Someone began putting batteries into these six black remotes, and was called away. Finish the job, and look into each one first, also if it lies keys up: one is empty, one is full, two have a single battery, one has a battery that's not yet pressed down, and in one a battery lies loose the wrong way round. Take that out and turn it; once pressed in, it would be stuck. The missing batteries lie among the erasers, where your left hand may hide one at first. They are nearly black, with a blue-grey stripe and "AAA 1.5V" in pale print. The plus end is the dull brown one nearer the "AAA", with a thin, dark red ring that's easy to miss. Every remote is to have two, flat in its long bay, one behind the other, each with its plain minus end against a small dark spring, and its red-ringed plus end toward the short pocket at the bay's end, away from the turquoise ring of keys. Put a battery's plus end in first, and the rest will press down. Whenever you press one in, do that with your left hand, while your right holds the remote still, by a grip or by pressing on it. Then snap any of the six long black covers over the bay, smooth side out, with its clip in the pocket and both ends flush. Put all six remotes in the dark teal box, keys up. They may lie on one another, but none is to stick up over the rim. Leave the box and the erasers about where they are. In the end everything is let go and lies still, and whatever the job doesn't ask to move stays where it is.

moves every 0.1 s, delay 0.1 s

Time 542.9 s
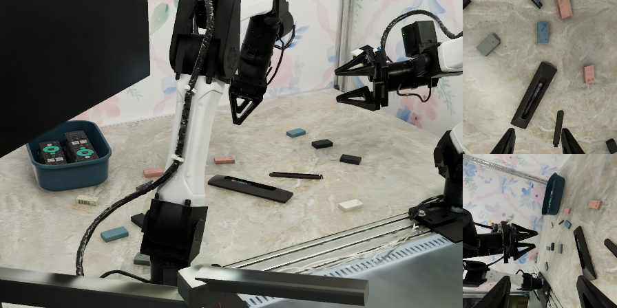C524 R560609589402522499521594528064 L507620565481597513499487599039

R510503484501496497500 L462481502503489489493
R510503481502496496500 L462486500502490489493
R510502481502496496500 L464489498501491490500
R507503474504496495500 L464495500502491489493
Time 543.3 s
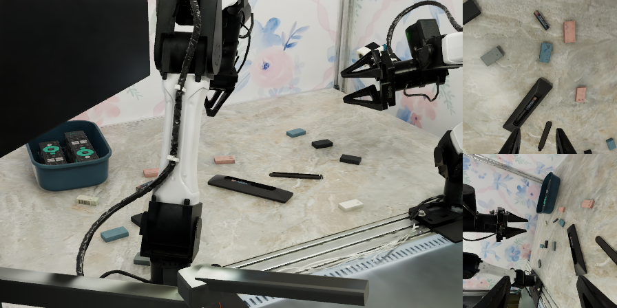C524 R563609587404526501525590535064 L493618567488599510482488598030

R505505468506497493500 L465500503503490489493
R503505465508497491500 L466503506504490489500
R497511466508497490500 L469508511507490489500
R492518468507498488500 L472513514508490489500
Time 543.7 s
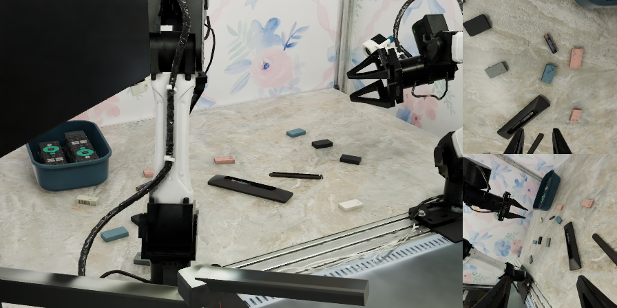C524 R565606579405530504528583549064 L480621566496600505467494594024

R491523473505500488500 L475517515508491489500
R489528481505503487500 L478520517510490489500
R488530489507505487500 L481526518510489489500
R486531493508506488500 L484529517509489490500
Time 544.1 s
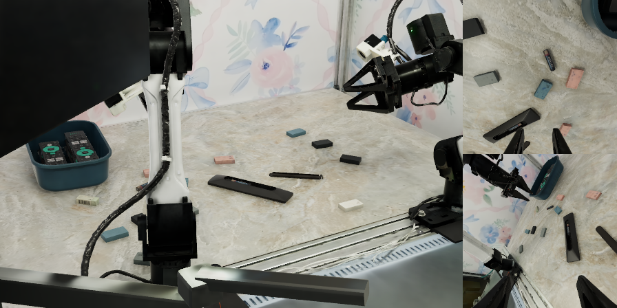C524 R561608568407538502531572562064 L470629566505600506454497589024

R486531498510507488500 L488530519510488490500
R485531501512508489500 L491534521510487490500
R485530503513509489500 L493537520509487490500
R483533504515509488500 L494540520508490493500
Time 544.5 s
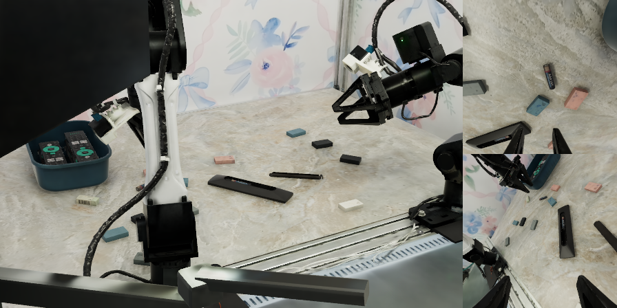C524 R555615562411546505536560571064 L466640566513599509443500582024

R480536506518509487500 L495541520508493495500
R485531509514509490500 L497529519507495497500
R484531509516508490500 L497514518507497498500
R482530509519508491500 L497502517507498499500
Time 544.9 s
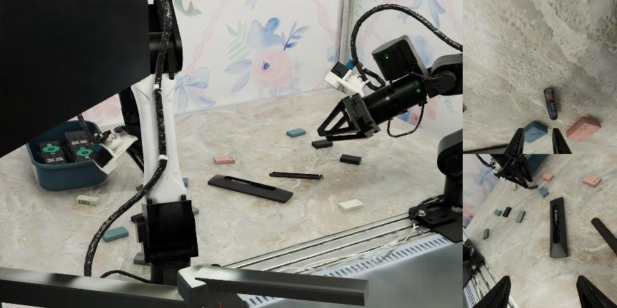C524 R549624559417555513542545579064 L465653568517598511438502578024

R477535503523505489500 L497498514507498499500
R476540502525504487500 L497498511505498499500
R478535506525504490500 L498498509504498499500
R479526508524504493500 L498498508504499499500
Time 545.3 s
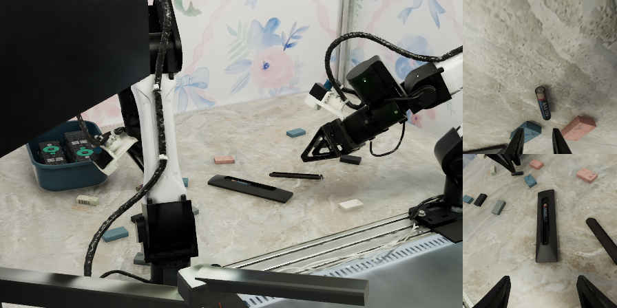C524 R541637556426563525547521586064 L465653569517598514437500578024

R482517508520504497500 L498498507503499500500
R485512506514503499500 L499498506
R487509505509503501500 L499498504
R488506503506502502500 L499499502
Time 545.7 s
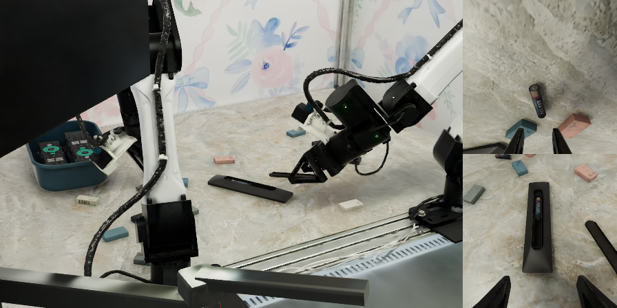C524 R536645557432563537549502587064 L465653571517597516437499577024

R489507500504502502500 L500499502
R491507499503501501500 L500499502
R492507498
R493506499
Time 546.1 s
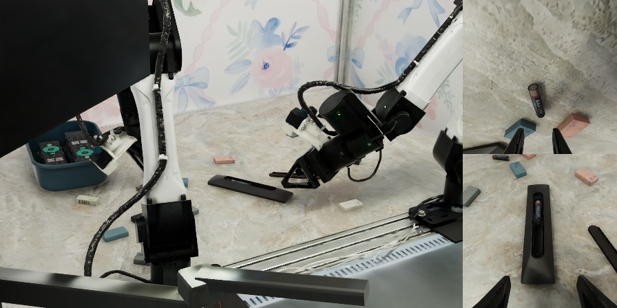C524 R534647557431561539550500587064 L464653571517597516436498577024

R493507498502501500500
R494506498
R496505498
R498503499
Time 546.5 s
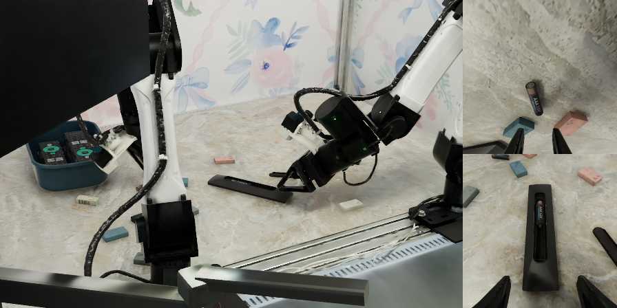C524 R532649557431561540550499587064 L464652572517597517436498577024

R499502499
R500503499
R501504499
R501504499
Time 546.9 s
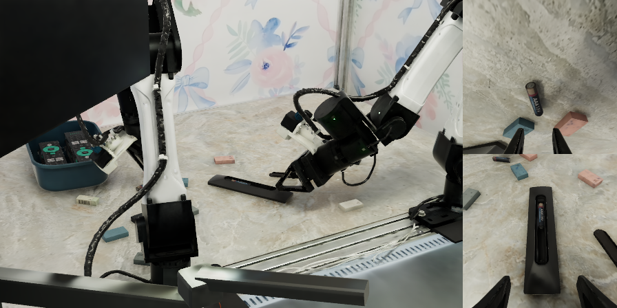C524 R531649557431560540550499587064 L464653572517597517436498577024

R501503499
hold
hold
hold
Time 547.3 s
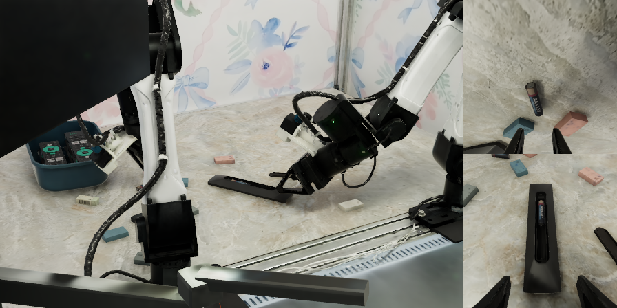C524 R531650556432560541550498587064 L464653572517597517436498577024

hold
R499505500 L500505499
R499510500 L500509499
R499512500 L500512499
R500511500 L500514499
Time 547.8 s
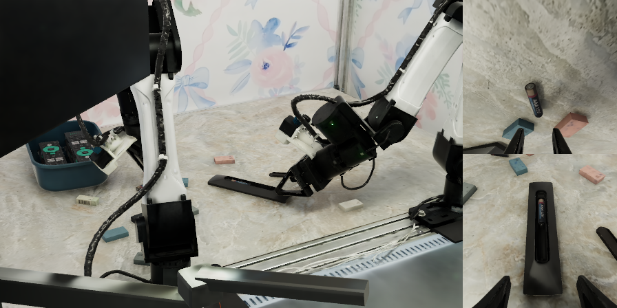C524 R531651556432561541550497586064 L464653572517597517436498577024

R501507500 L500512498
R503508500 L501512497
R504511500 L500512498
R506514500 L500514497
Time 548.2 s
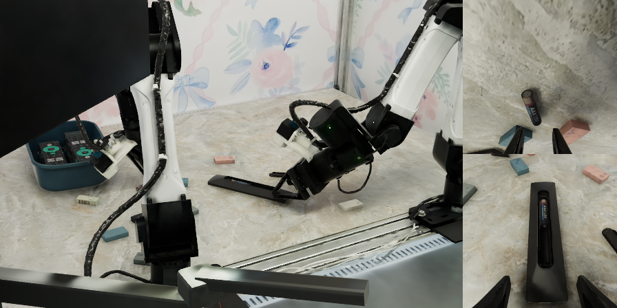C524 R529653556431559541550499586064 L464656572517597517436498577024

R507514501 L501512497
R507509501 L501510497
R506506501 L500506497
R506505501 L500505498
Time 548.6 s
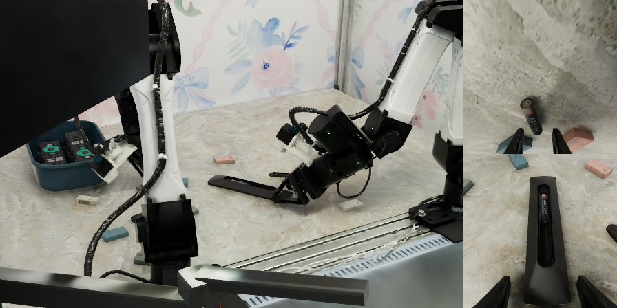C524 R529655556431560541550498586064 L464658572517597517436498577024

R507506501 L501505497
R508507501 L501505497
R508507501 L501505496
R507506501 L500503498
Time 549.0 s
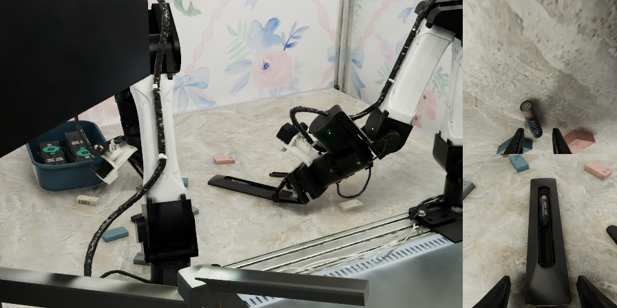C524 R529655556431559541550499586064 L464658572517597517436498577024

R504503500
R501501500500500499468
R501501500500500499468
R501501500500500499483
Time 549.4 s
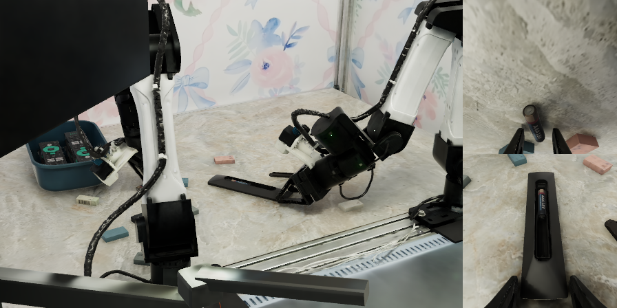C524 R531656556432560541550498586046 L464659571517597517436498577024

R500501500500500500491
R500501500500500500491
R500501500500500500491
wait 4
L500499500500500500476
L500500500500500500476
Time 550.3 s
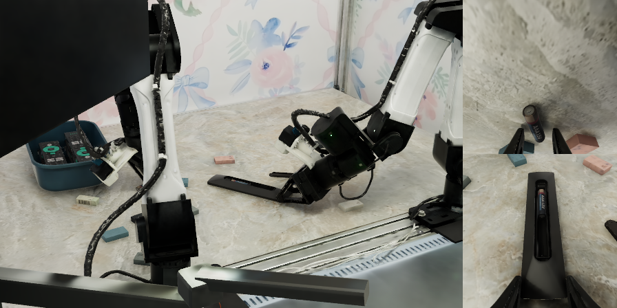C524 R530656556432560541550498586043 L464659571517597517436498577017

L500500500500500500491
L500500500500500500492
L500500500500500500492
L503484499
L507468499501501500492
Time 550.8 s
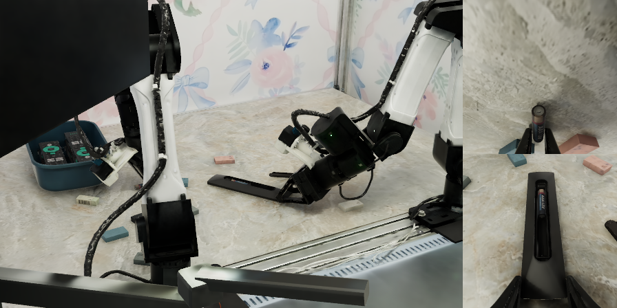C524 R530656556431560541550498586043 L465659571517597516436498577009

L518457497501509498492
L528448497503517497492
L540451494503524495492
L549458491503527494492
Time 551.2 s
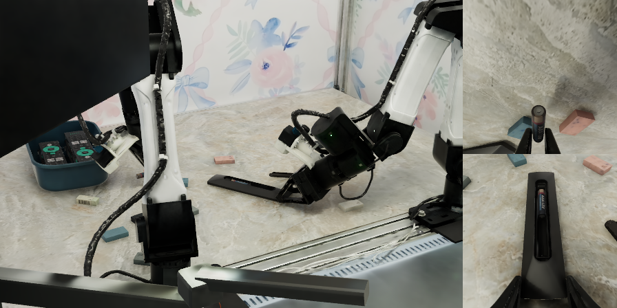C524 R530656556431560541550498586043 L467651571519597515442499582009

L538472490502521495492
L538478489502521495492
L540478491503522495492
L533479494504518496492
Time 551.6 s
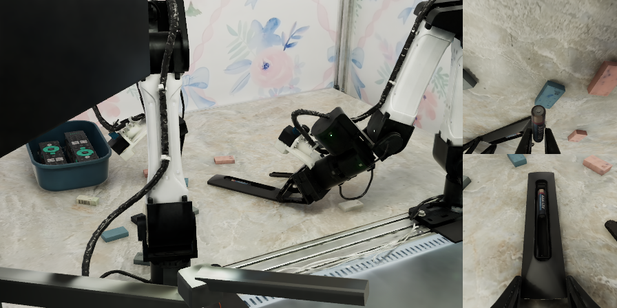C524 R530656556431560541550498586043 L480646568527596509464502593009

L540479495504520495492
L542479495505521494492
L533480496505517495492
L538483494505519494492
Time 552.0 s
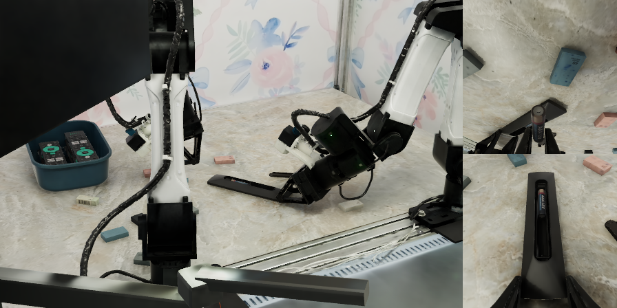C524 R530656556431560541550498586043 L489644567532595505480502598009

L541485493504521494492
L533485495504518495492
L539487494504520494492
L541491494503522494492
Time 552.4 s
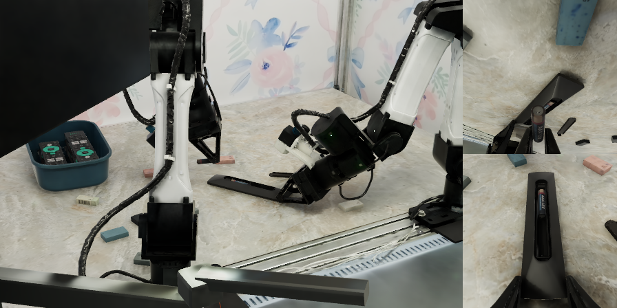C524 R530656556431560541550498586043 L499642565537593501499500600009

L533493494502517495492
L539497493502520495492
L541500491501521494492
L533500493501517495492
